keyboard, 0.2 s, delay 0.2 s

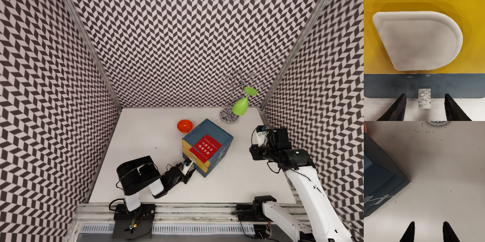R 341 658 345, -5 83 56, 100 1 8, 30. L 40 842 336, 67 39 63, 69 0 -73, 45. Camera 889, -1 78 63, 100 2 0

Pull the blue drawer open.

L> x1
